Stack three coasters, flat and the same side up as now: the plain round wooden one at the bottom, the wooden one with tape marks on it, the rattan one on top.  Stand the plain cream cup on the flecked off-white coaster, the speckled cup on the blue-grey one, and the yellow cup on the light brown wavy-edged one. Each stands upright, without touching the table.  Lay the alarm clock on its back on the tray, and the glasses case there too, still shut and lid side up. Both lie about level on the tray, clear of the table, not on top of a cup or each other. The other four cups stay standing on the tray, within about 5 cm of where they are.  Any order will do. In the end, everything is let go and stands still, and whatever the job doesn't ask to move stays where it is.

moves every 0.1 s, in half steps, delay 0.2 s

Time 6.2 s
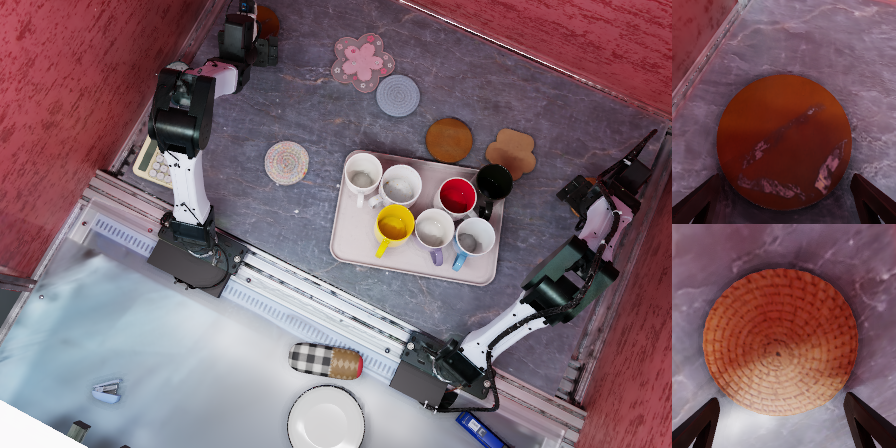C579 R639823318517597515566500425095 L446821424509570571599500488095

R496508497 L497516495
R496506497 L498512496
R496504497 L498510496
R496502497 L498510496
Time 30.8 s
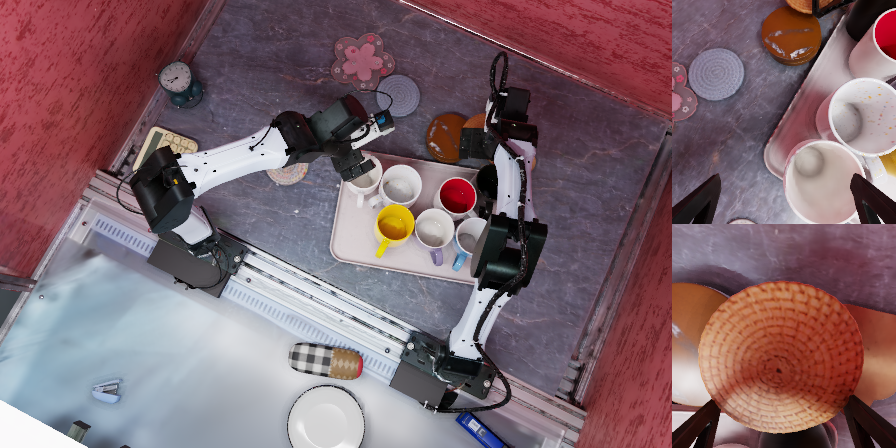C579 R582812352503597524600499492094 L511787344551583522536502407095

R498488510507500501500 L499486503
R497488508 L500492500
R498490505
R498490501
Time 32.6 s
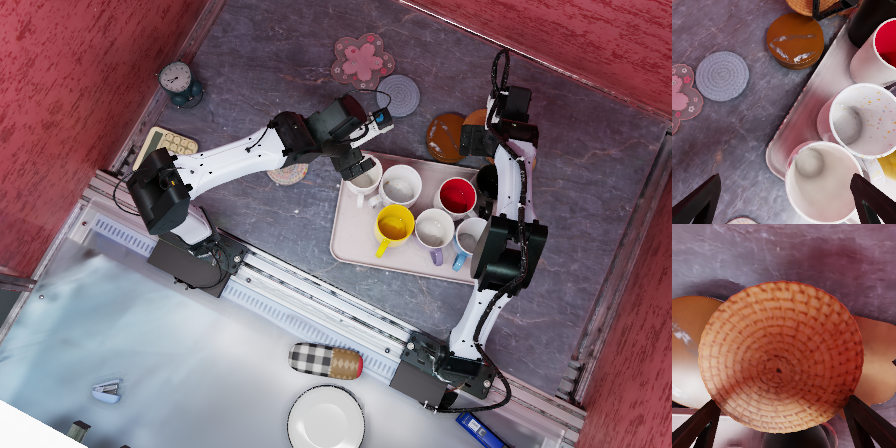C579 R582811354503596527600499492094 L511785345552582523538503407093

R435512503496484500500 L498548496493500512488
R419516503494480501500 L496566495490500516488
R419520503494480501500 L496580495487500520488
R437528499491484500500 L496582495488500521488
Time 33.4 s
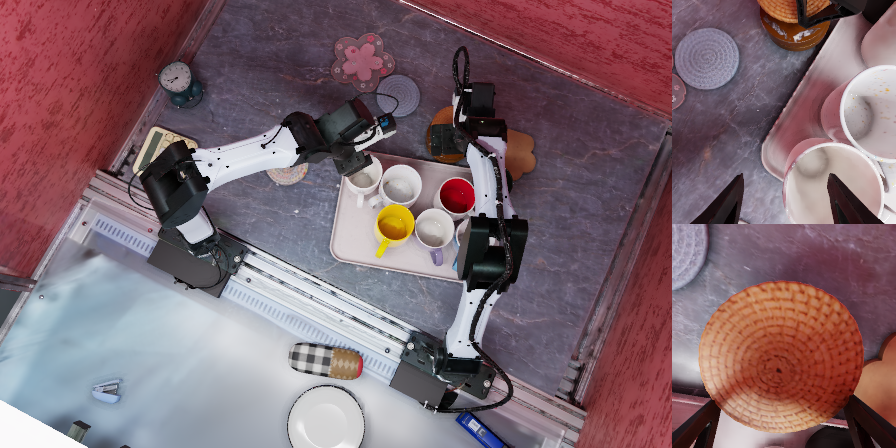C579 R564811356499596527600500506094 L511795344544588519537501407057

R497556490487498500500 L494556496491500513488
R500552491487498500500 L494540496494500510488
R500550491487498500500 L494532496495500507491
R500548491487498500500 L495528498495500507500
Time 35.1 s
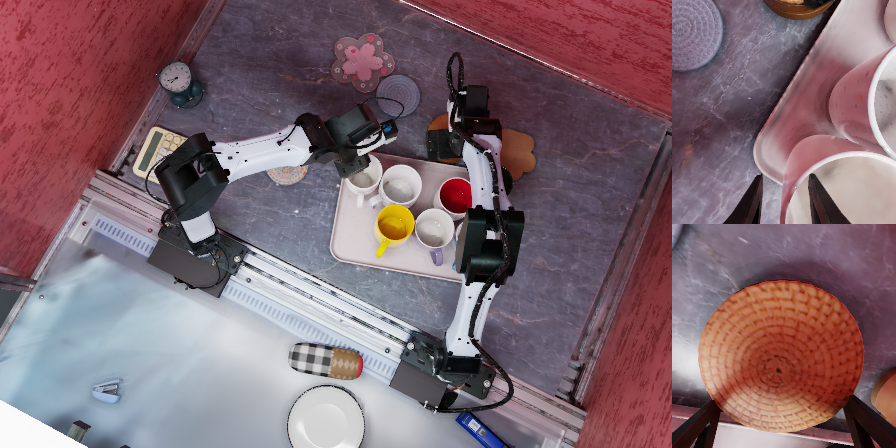C579 R564818354498598521600500507094 L510804344537592515537500407035

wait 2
R501498502500500500514 L500500500500500500494
L500500500500500500494
L500500500500500500488
L500500500500500500488
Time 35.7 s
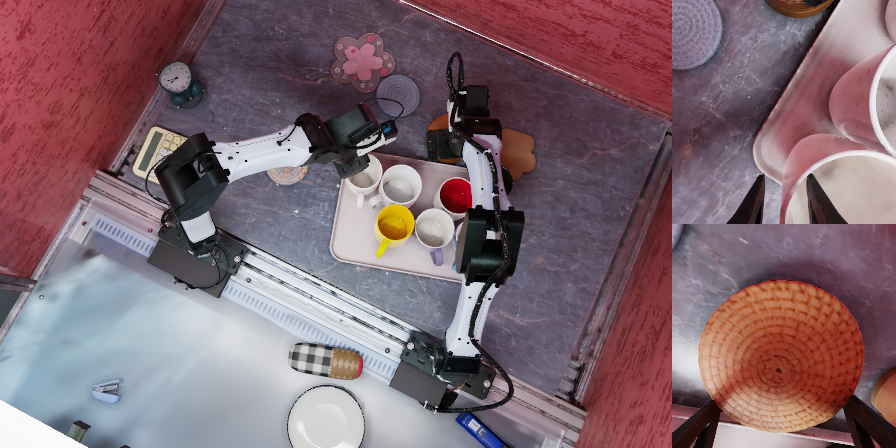C579 R564817355498598521600500507095 L510804344537592515537500407029

R501504497 L500500500500500500488
R499504498 L500500500500500500490
L500500500500500500492
L500500500500500500494
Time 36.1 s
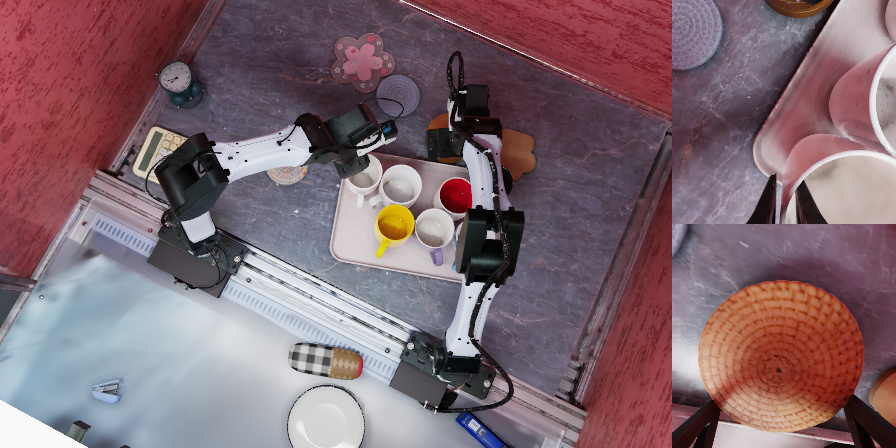C579 R564817355498598521600500507095 L510804344537592515537500407011

L500500500500500500495
L500500500500500500495
L500500500500500500495
L500500500500500500504
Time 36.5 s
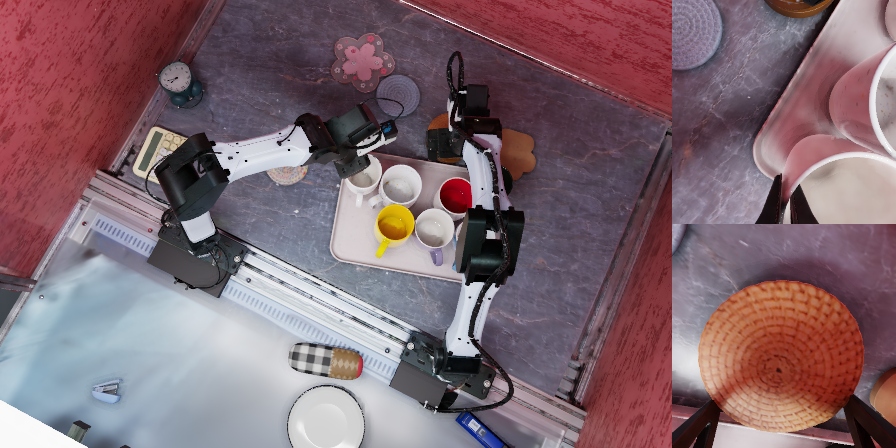C579 R564818355498598521600500507095 L510804344537592515537500407008

hold
R501494497
R502488495
R501472488 L500492500
R499456485 L500486500
R498440483 L498468501
R500424482 L496452502
R501408484508500498500 L489432505
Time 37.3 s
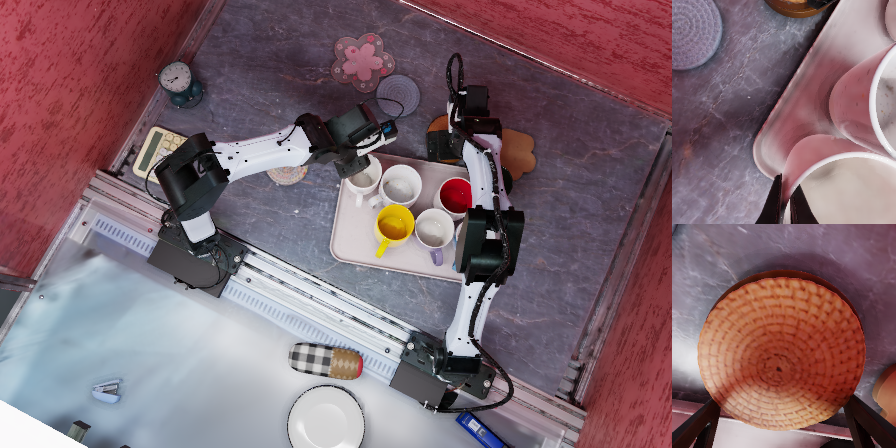C579 R564818352498598517600501507095 L510804344537592515537500407008

R501400488511500499500 L489412510
R500410491511500499500 L494406514505500491500
R501424493509500500500 L494406516506500488500
R501444493506500499500 L500420513505500487500
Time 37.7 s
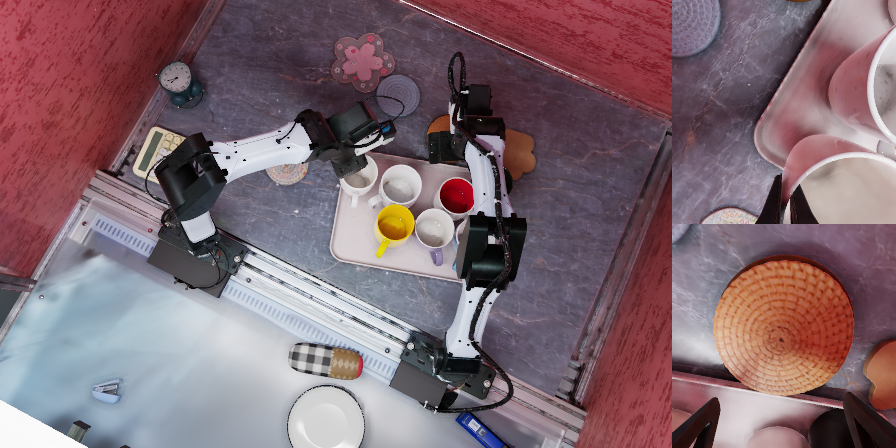C579 R564810350498598518600501507095 L507801343532594513537500407008

R500454496506500499500 L504434509505500487500
R500456500508500498500 L508444507505500487500
R501456502511500499500 L510446506505500487500
R502456504511500499500 L512444507506500484500
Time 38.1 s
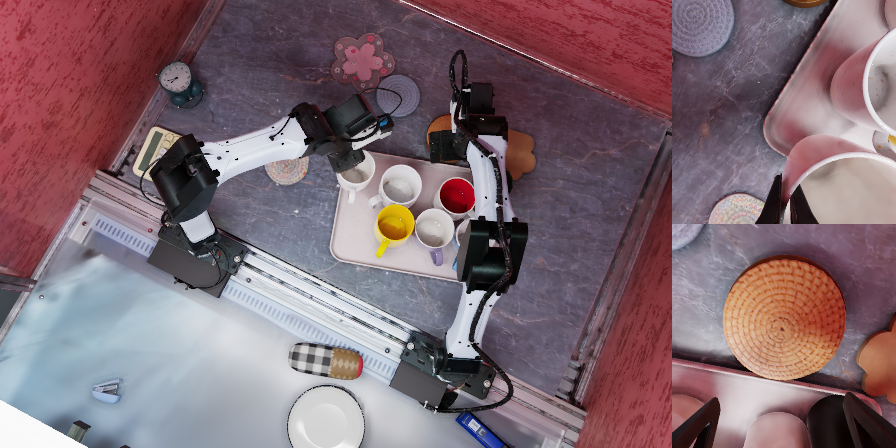C579 R564808349498599516600501507095 L505797344531594513538501407008

R502456504511500499500 L513444509506502484500
R499462503509500500500 L513448509506502484500
R501476502 L512462507504500489500
R500494500 L507486501
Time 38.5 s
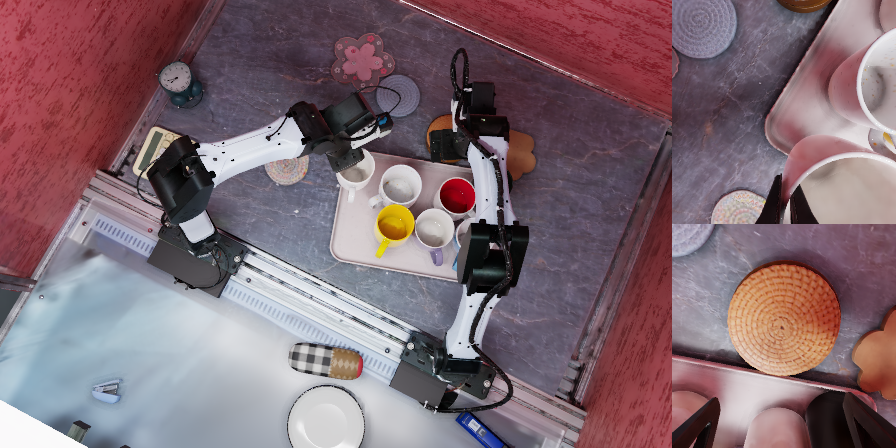C579 R564804349498598520600500507095 L506792345535593515538501407008

R500504500 L503504496
R500506500 L498510496
R500506500 L498508496
R501506502 L499508498
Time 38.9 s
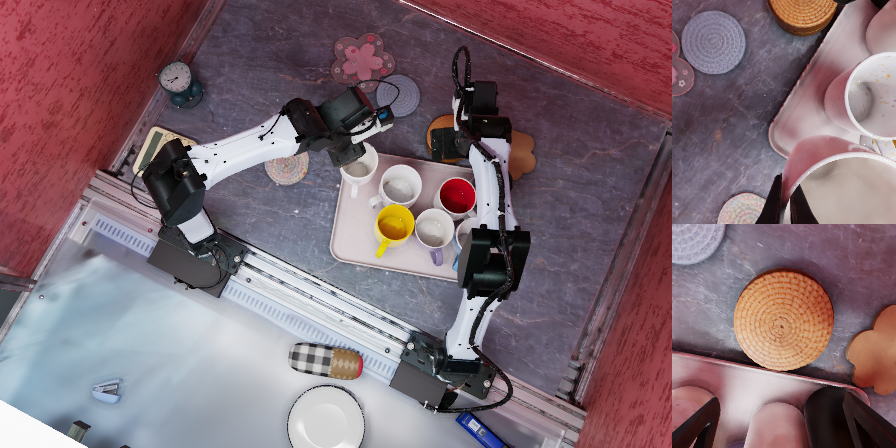C579 R564802349498598521600500507095 L507789345538591516538501407008

R501506502 L499508498
R501504502 L499508498
R500506500 L499508498
R500506500 L499508498
R500506500 L499508498
R500506500 L499508498
R500506500 L499508498
R500506500 L499508498
R500506500 L500508500
R500506500 L500506500
R500506500 L500504500
R500506500
R500506500
hold
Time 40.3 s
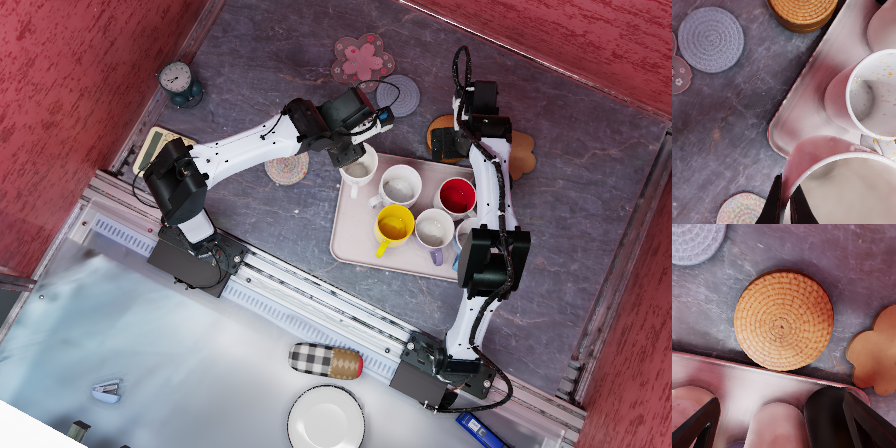C579 R564802349498598521600501507095 L507790345537592515538500407008

hold
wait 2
R495488494500500500494 L484496503502498499500
R489478486502500499494 L469494504502496499500
R474464466504496500488 L435484509501486497500
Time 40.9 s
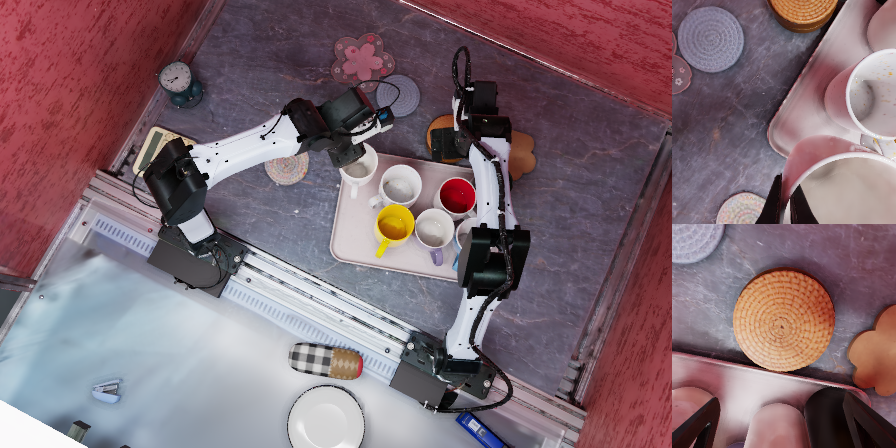C579 R564803349498598521600501507093 L507791345536592515538500407008

R463450447507494501488 L411462519504478494500
R440430418516488501488 L384448527511464486500
R420410408529484504488 L369450528515456480500
R401410397538478506488 L362474531524452473500
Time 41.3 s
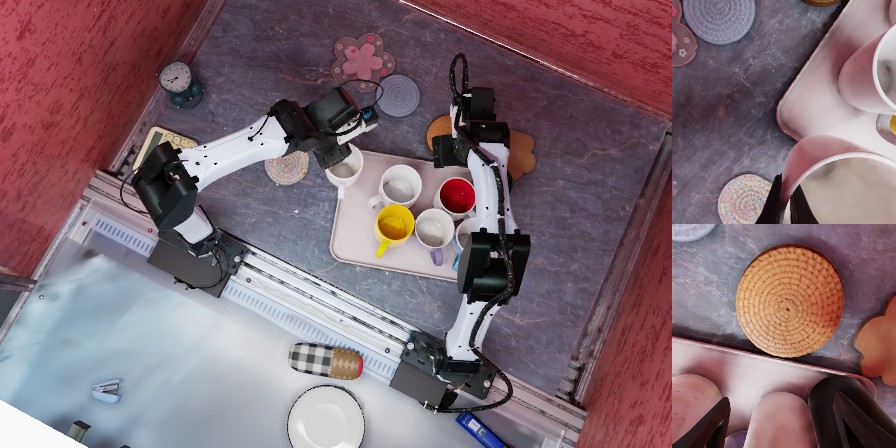C579 R559800339497598520599501511073 L491790347535592520549500413008

R391418399545476510488 L366490540533450466500
R382444408546474513488 L392512548523456482500
R377464420545476516488 L418522555509464496500
R371482427541480516488 L459522553503478501500
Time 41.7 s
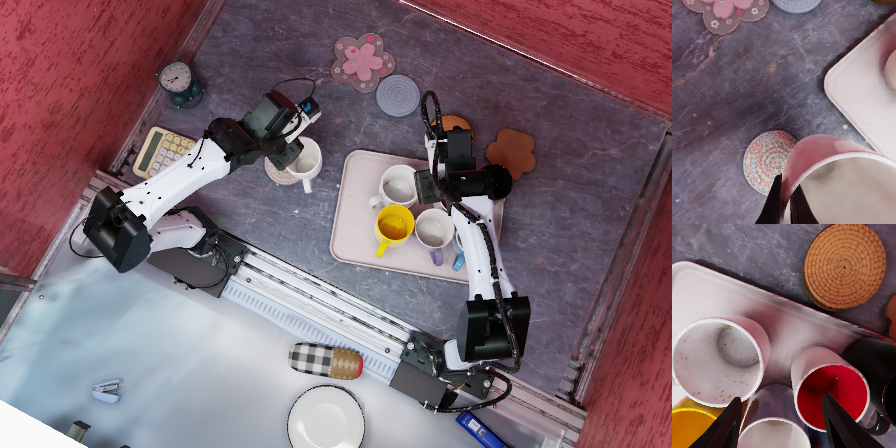C579 R544790322491594534597501525057 L469792348536587534568500427008

R368488430537484517488 L474528539503488501500
R397494452531494514488 L492516520
R431498471526502512490 L501502515506500499500
R470494497520510508495 L506488517509502496500
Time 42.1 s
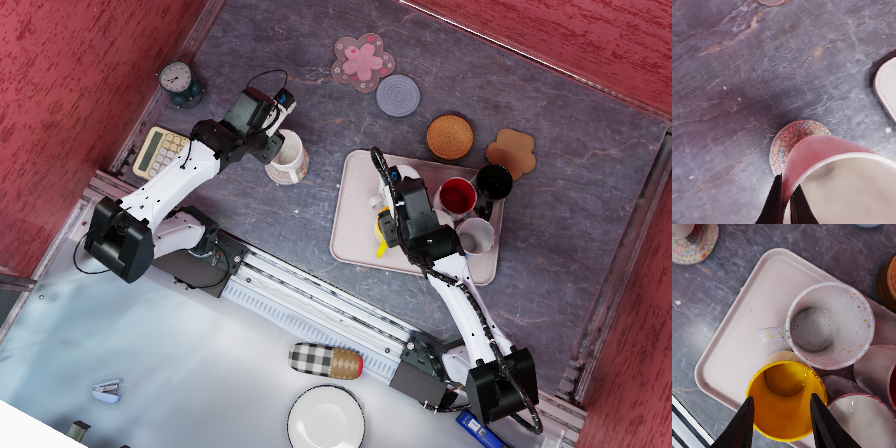C579 R520792305477587543590503543037 L462798353530589535576500435008

R493490508516512506500 L506486517509502496500
R502482513514512506500 L505488515509502496500
R503482510513508505500 L504488513507502497500
R503486505511506504500 L503490512505502497500
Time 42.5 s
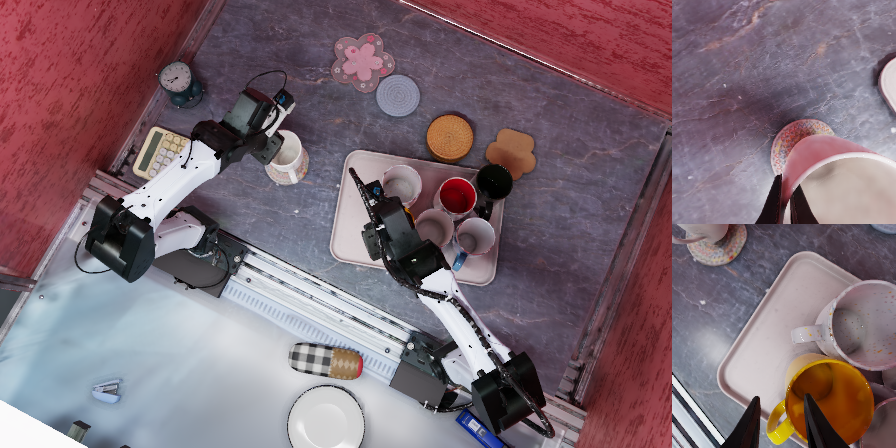C579 R518792305477585546592503540034 L463798354530588536576501435008

R502486504511504504500 L503492507
R501488502508504503500 L503494505
R499492503505502502500 L504494503
L503494501
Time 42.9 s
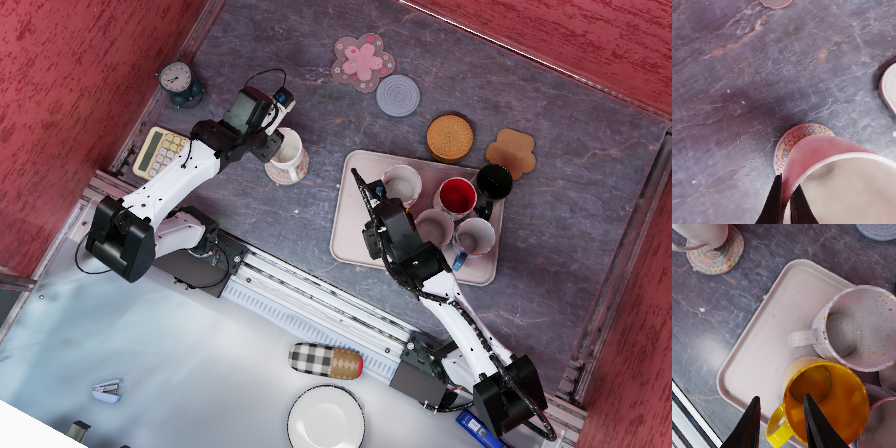C579 R518791306477583550592503538034 L463798355531587538576501434008

L503496501
L501496502
L501496502
L501496502
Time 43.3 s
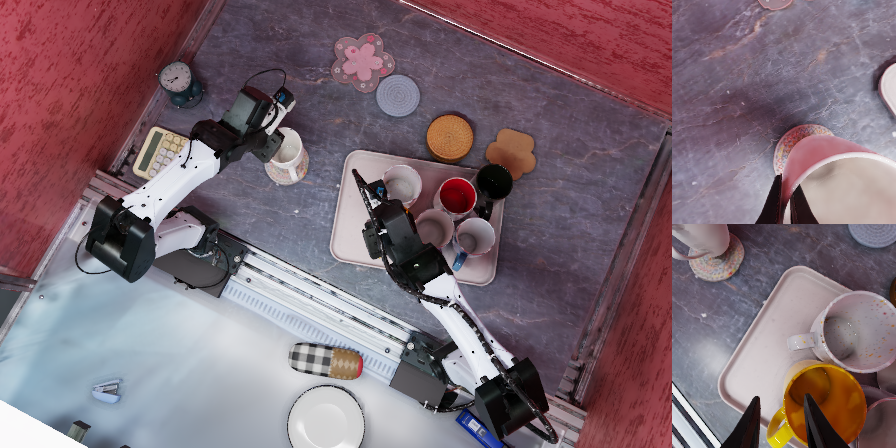C579 R518790306477583551593503538034 L463797355531587538575501434008

L501496502
L501496502
L501496502
L501496502
L501496502
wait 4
R502508499497500499500 L499506498
R504516498495500498500 L496510497497500504500
R508534498490500494500 L496522495492500506500
R512550497485500492500 L493534495489500510500
R510560497481500489500 L492538493487500511500
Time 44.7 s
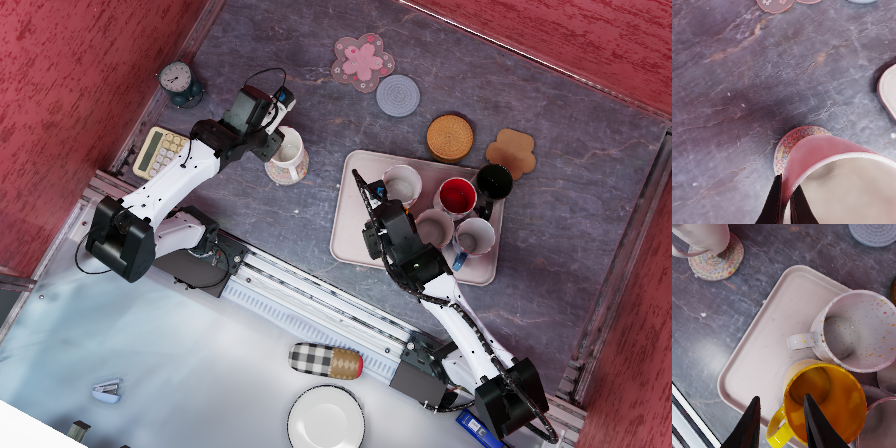C579 R518792306478584550593502538034 L463798355531588537575501434008

R508560498481498489500 L492536493487500511500
R506554499482498491500 L493528495490500507500
R506552499482500491500 L493524495492500506500
R504542500486500494500 L494516496494500505500
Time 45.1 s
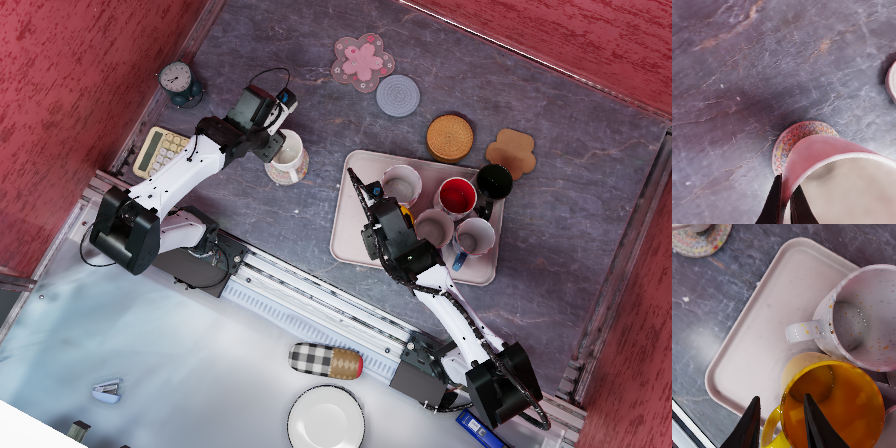C579 R519800305482588543593501538034 L463802355528590533575500434008

R503532501488500494500 L496512495
R502518504494500496500 L496510495
R502508504 L496508495
R500504504 L497508495
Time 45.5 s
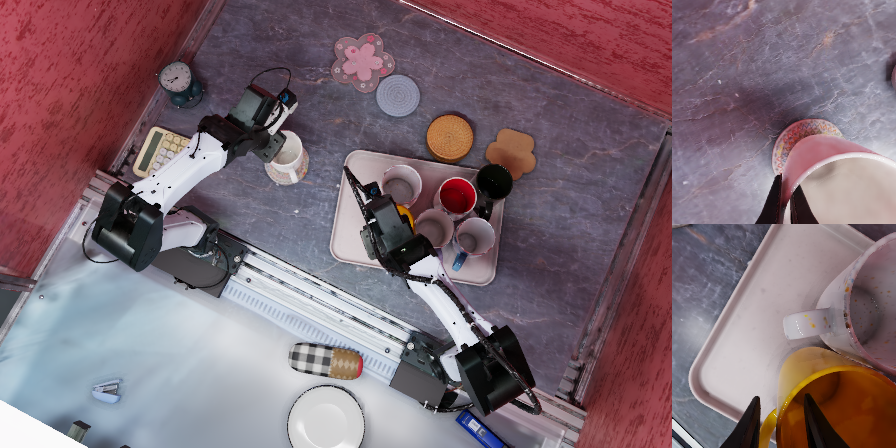C579 R520805304485591538593500537034 L462803355527591532576500435008

R500504504 L496508495
R500504504 L496506495
R500504504 L497504495
R500502504 L497504495
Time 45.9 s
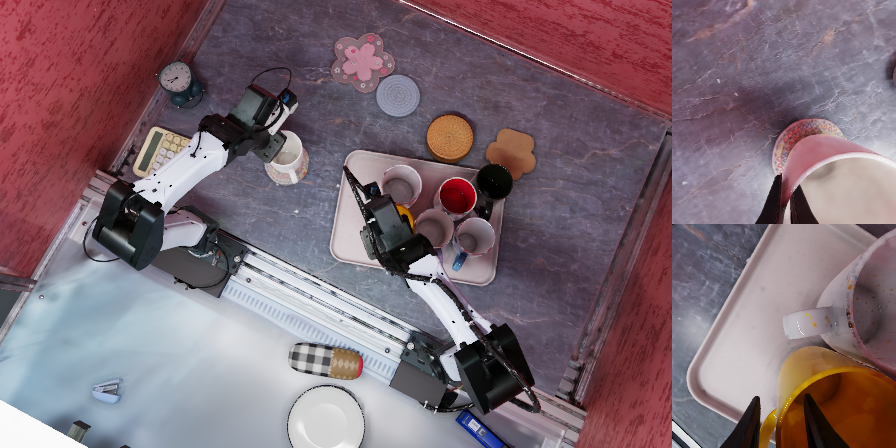C579 R520805304485592537593500537034 L462803355527591531575500434008

R500498504 L497504495
R498494505 L498504496
R498494505 L498504496
R499496503 L498504496
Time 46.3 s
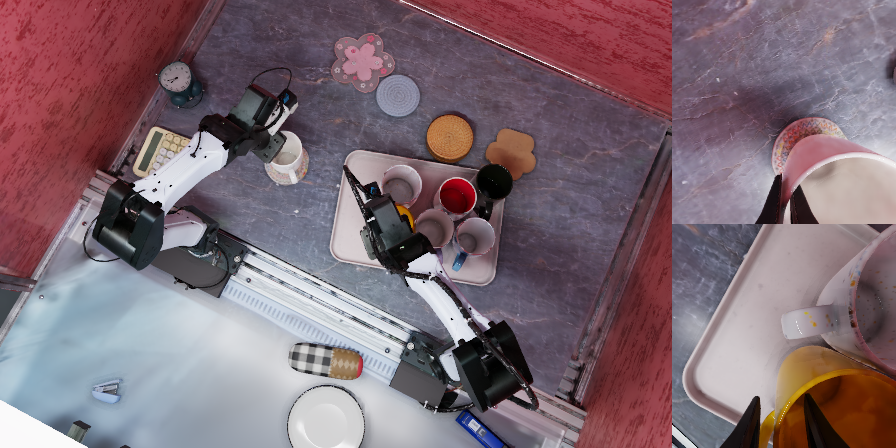C579 R520806305486592537593500537034 L462803355527591531575500434008

L498502496
L498502496
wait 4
R501502497500500500494 L497502499500500500527
R502502499500500500494 L497502499500500500527
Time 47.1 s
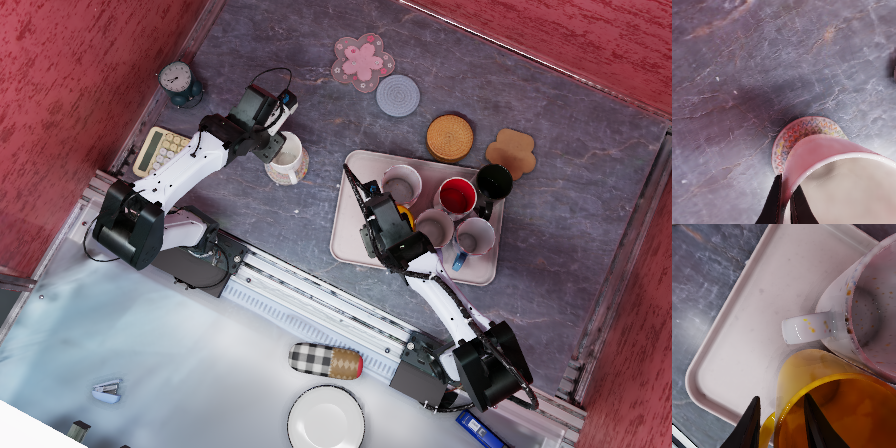C579 R520805305485592537593500538034 L462803355526591531575500434008

R502502499500500500488 L499502498500500500516
R502502499500500500488
R499502498500500500488
R499502498500500500489
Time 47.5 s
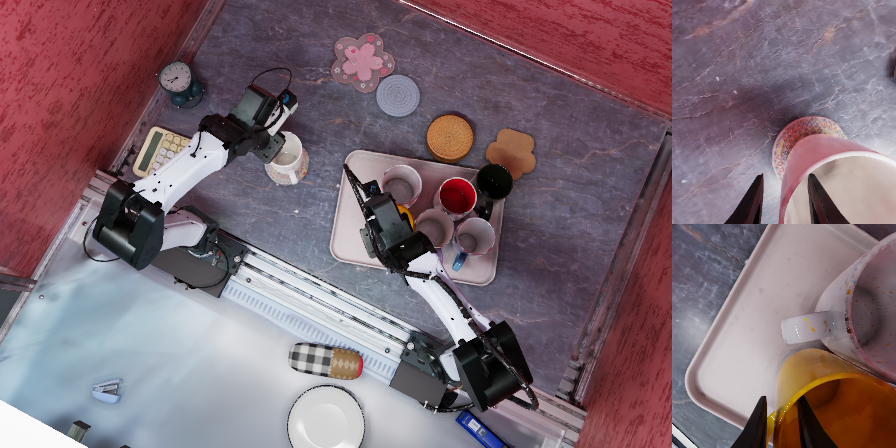C579 R520805305485592537593500537019 L462803355526591531575500434034

R500502500500500500491
R502502499500500500494
R502502499500500500495
R502502499500500500495
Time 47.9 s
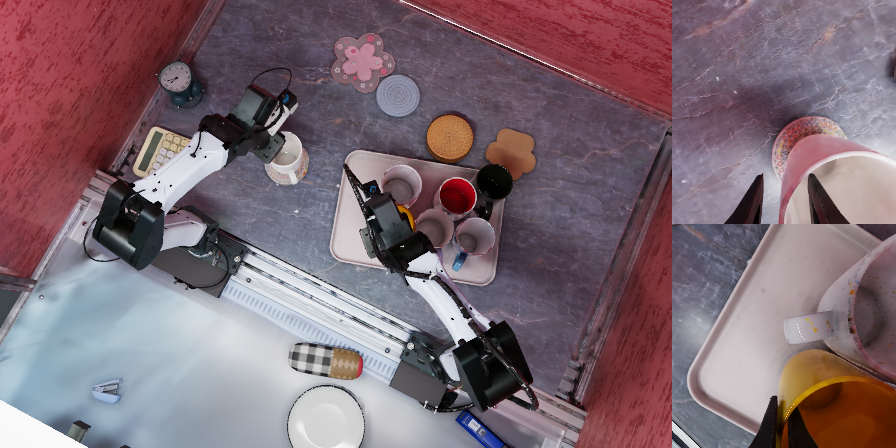C579 R519805305485592537593500538008 L462803355526591531575500434034

R502502499500500500495
R502502499500500500504
hold
L497494499
L496486497
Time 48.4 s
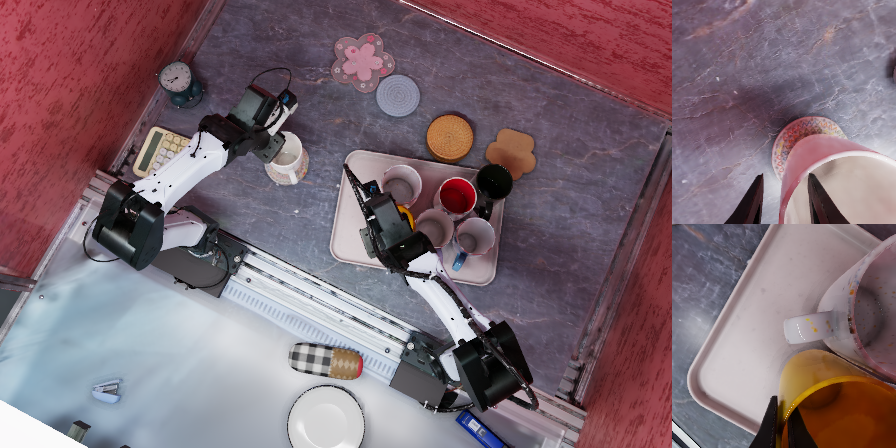C579 R519805305485592537593500538008 L462803355527591531575500434034

R502494499 L496468495
R502488499 L496452495
R499470498 L496436497
R498454496 L496432495
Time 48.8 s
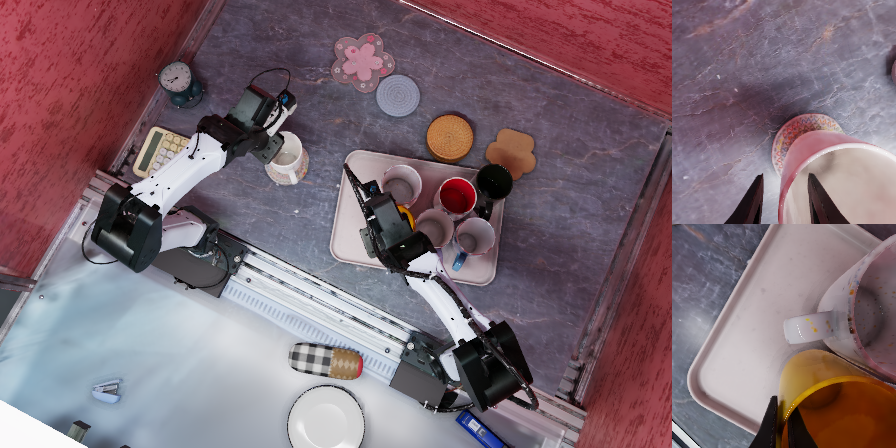C579 R519805305484592537593501538008 L462799354527591531575500434034

R492432493 L494446492
R482412495 L492462488
R479408499508502503500 L493480490495500504500
R479412502511502504500 L495488494
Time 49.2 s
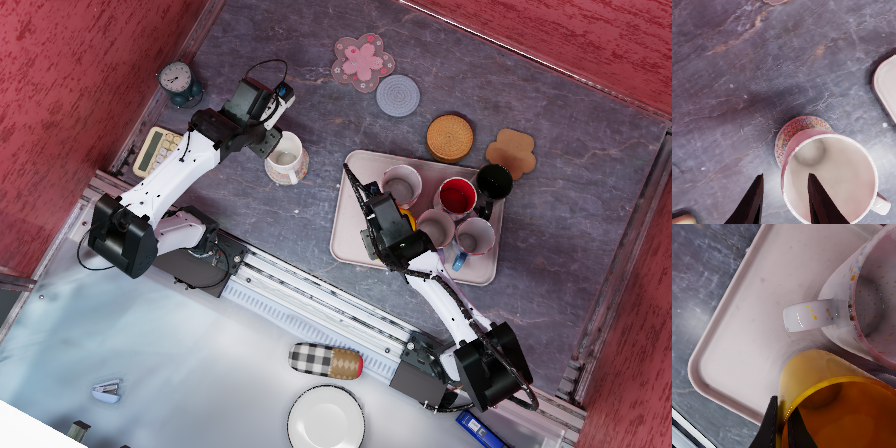C579 R520803303486594532592500538008 L462792354527591532575500434034

R487434504511504504500 L496490497
R495450507510504502500 L498490501
R496456511512504503500 L500488504
R494456514512504503500 L502488504
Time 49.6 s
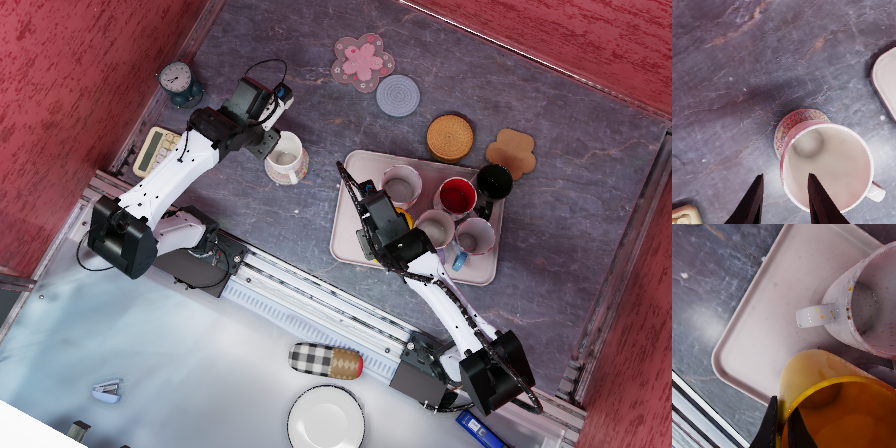C579 R518798301486594531592501539008 L461792353526592530575500434034

R493454517515504504500 L502490504
R493454517515502504500 L501494502
R493458517513502505500
R494470514511502504500
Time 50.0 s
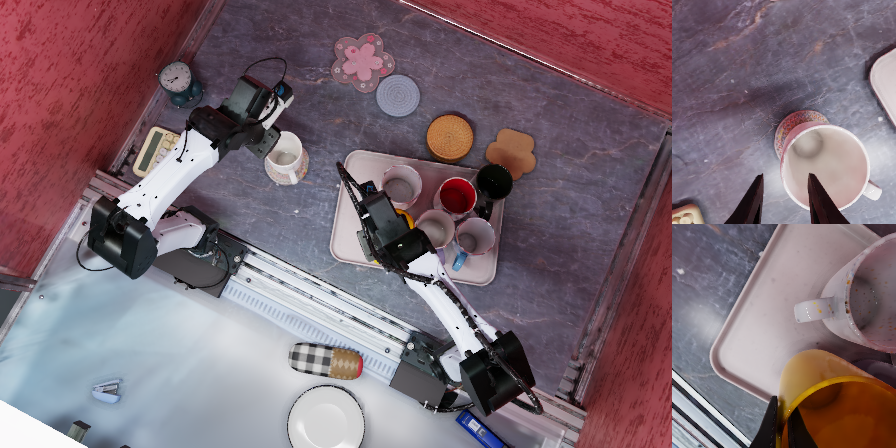C579 R518796301486594532592500538008 L461790353526591531575500434034

R497488508
hold
hold
hold
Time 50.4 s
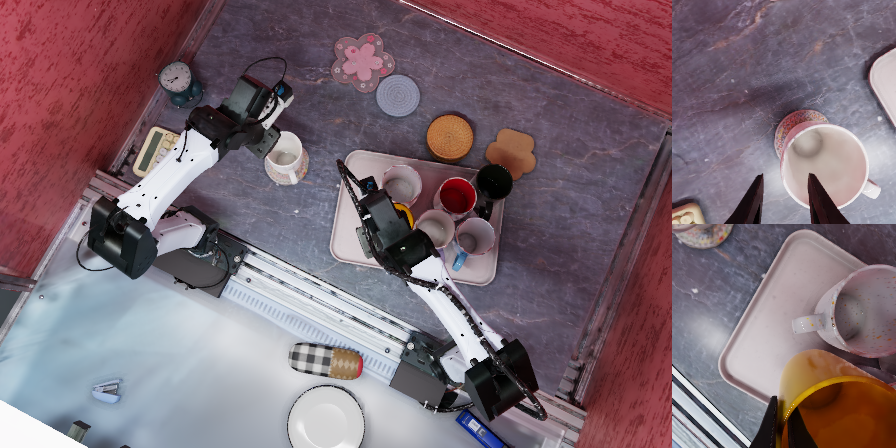C579 R517792303485592537593500537008 L461790353526591531575500434034

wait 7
R496482495 L507496497
R492460493498504501500 L514490491
R499424503497508499500 L530488479500502500500
R509396514496514497500 L541488469499504498500
R546400549493522495500 L556494455499508498500
R578426573484526490500 L564496449499512498500
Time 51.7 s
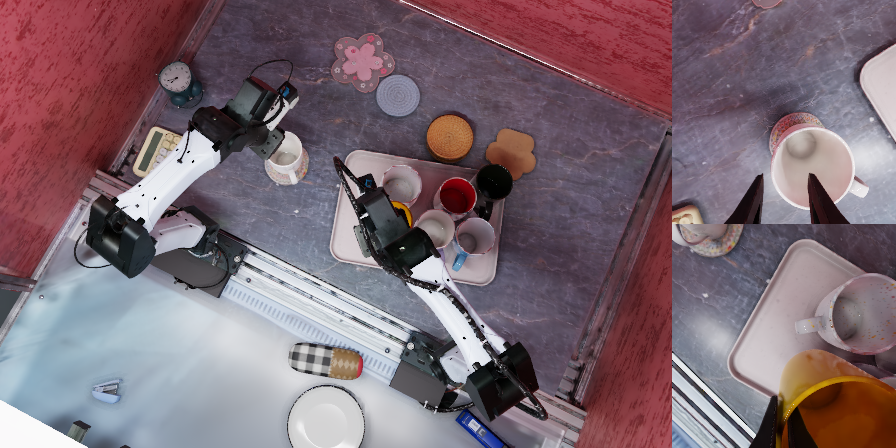C579 R515781305484591539593501536008 L466788350528591531573501431034

R611466597476534487500 L585498437501520497500
R616488602472532489500 L600496431503528496500
R610508602477530493500 L606496435505532493500
R604516605483528497500 L604494445506532490500
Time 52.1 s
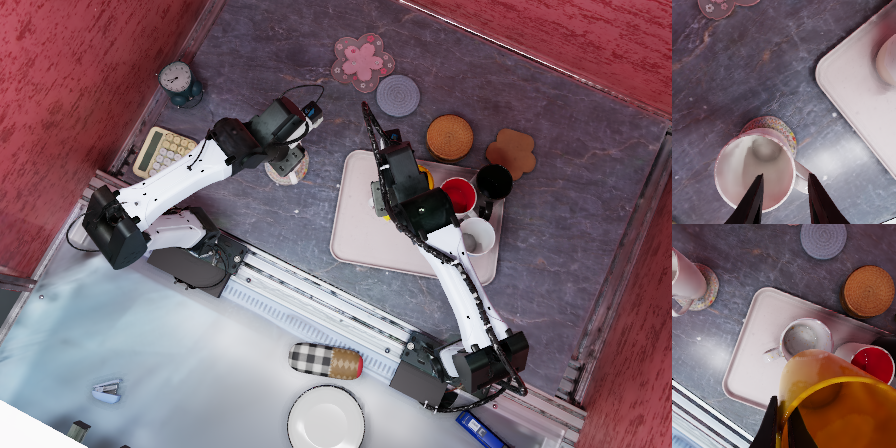C579 R529768324494592539599500515008 L479787339533591525561500421034

R603534603496530500500 L594494461506528490500
R602548606504530503500 L588494471506526490500
R609564601512532503500 L604494472507532488500
R615568609521534503500 L621496466507540488500
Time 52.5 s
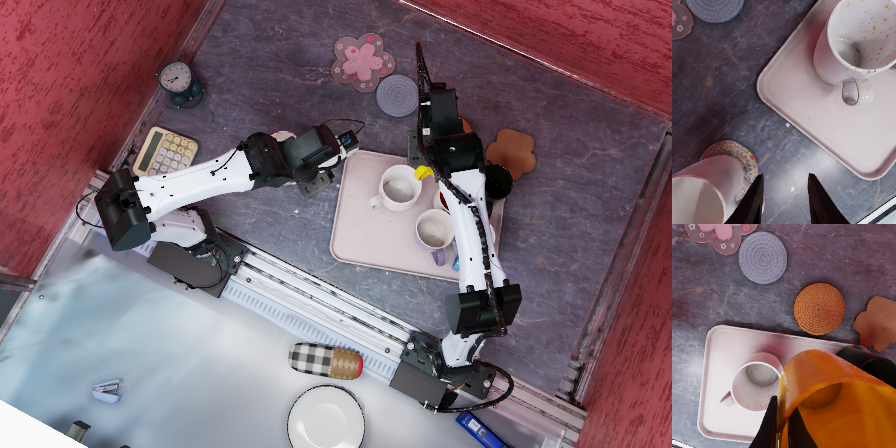C579 R547772342503593537600499496008 L494788330539590520545500411034

R628570598522534500500 L643498460506546486500
R638578582518532500500 L654500456506550486500
R642586555508528498500 L649502459504544485500
R641588538502524499500 L638504460502540486500
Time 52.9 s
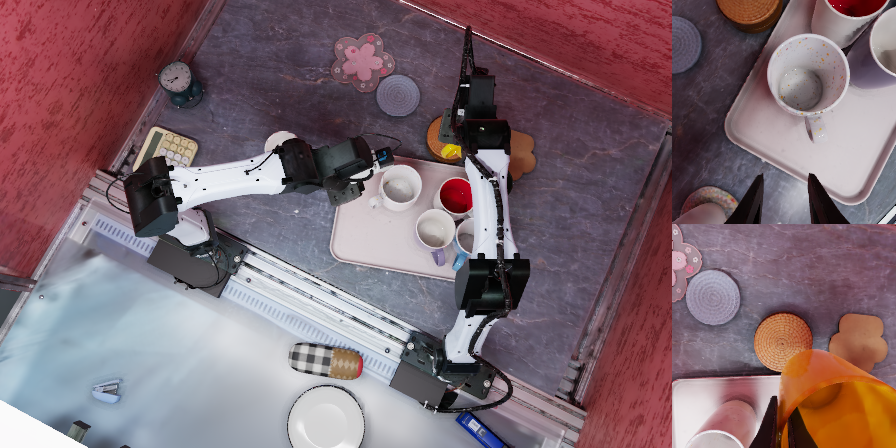C579 R567783356509590543597500478008 L514788324545588514526502403034

R606578522500516500500 L602510468501528488500
R573566513500506500500 L575514475500520491500
R534542510 L540510483499512494500
R507524510503494501500 L524504490498508496500
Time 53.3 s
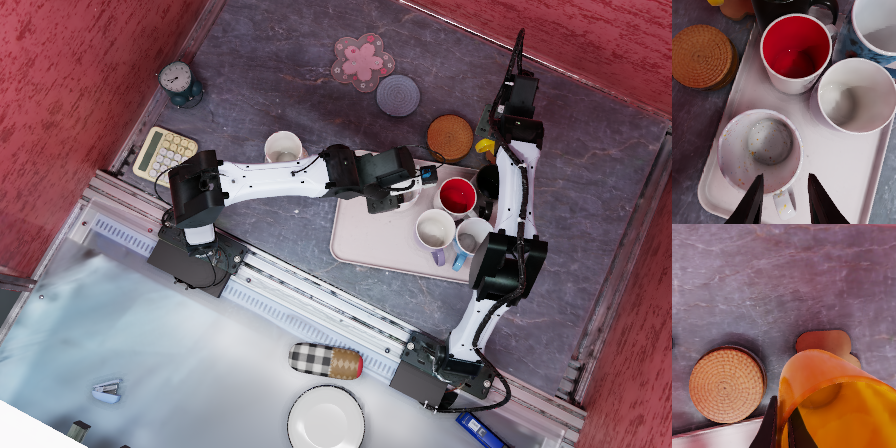C579 R589796359516590540593500463008 L532791319550586508511503401034

R496514511503494501500 L514500493498506496500
R495516507501494502500 L513500494498506496500
R495516503 L508504494
R495518503499494503500 L507504492
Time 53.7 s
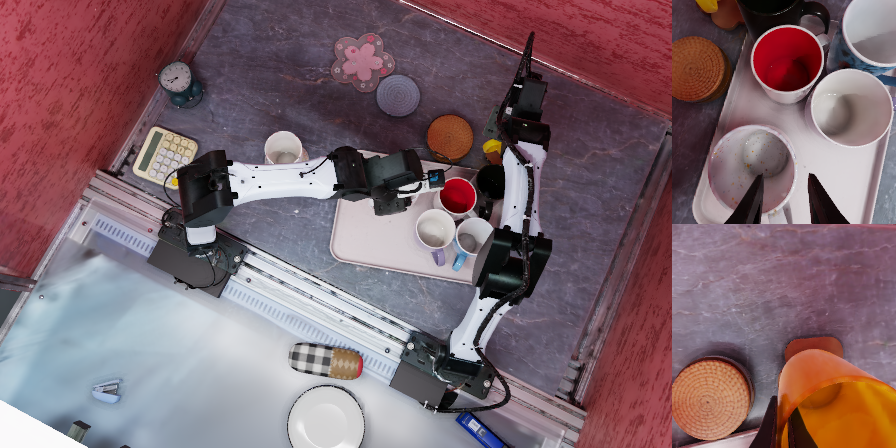C579 R590796360517589542593500463008 L534791319551586507510503400034

R496516500 L506504495
R497512499 L505502496
R498508501 L503502496
R501504502
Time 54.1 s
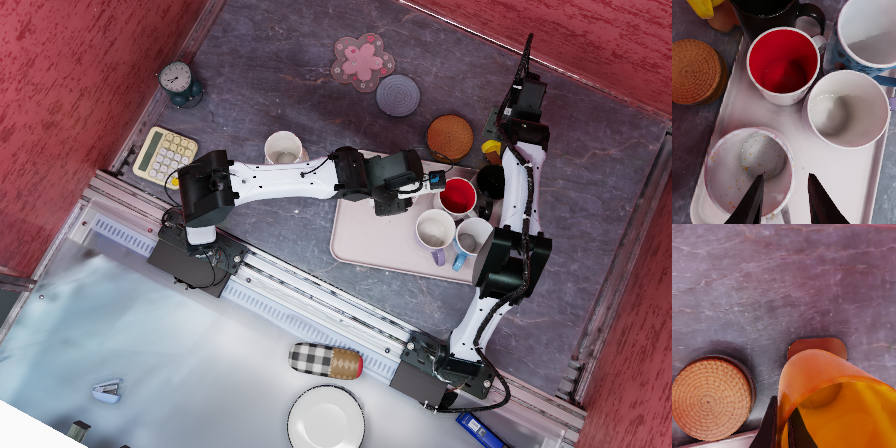C579 R589797360515589542594501466008 L535791318551586506508502400034

hold
hold
hold
hold
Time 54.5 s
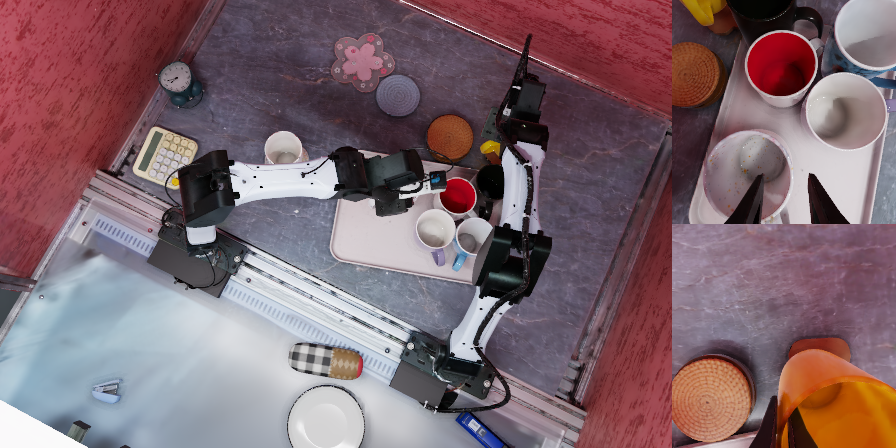C579 R589798361514590542594501466008 L535791318552585505507502400034

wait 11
R504500498 L500492513502500499500
R507504497497502499500 L500484527
R514512493 L501470557504500494500
R519518489494500501500 L503456585504498489500
R524526486494500501500 L504468600506498484500
R525532483492500502500 L503486594506502484500
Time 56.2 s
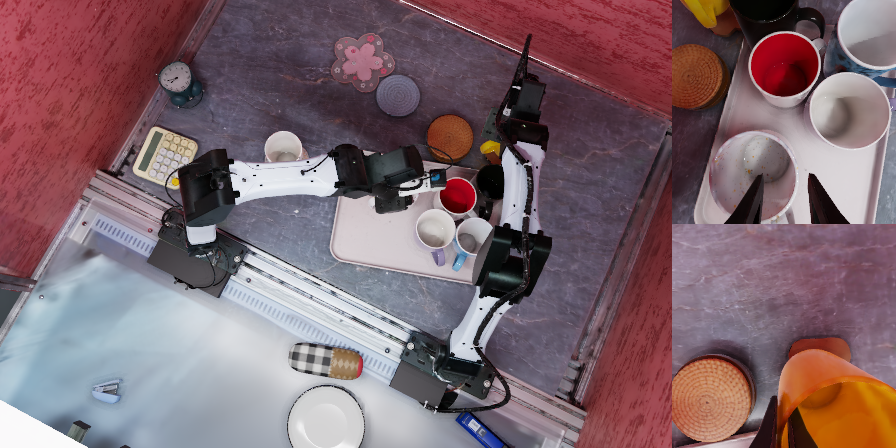C579 R589798361514590542594501466008 L535789324553584506507503400034

R518534487492500502500 L504512563503506488500
R510534488490498503500 L505532538503506492500
R502532490492498502500 L506528517500506496500
R498526492492498502500 L508512507500504496500
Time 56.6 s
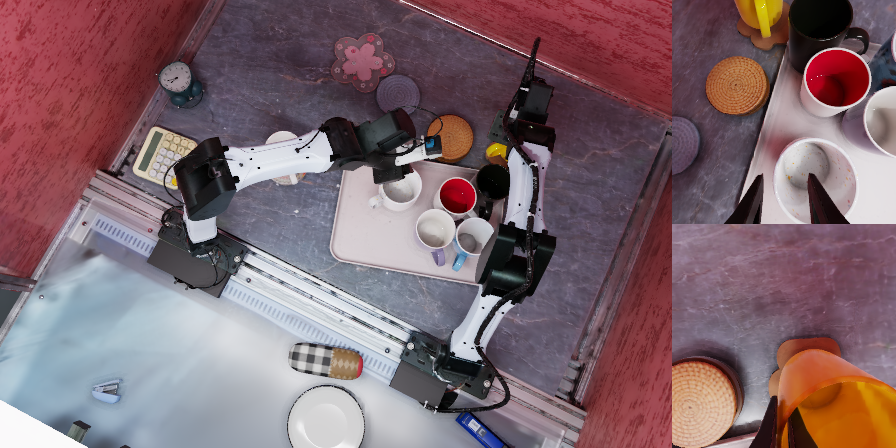C579 R593801359515591540594500465008 L535790336557581509509504401034

R500516491 L509494509501502493500
R501512493 L505488511501502493500
R501510493 L502492508
R499510494 L500494509
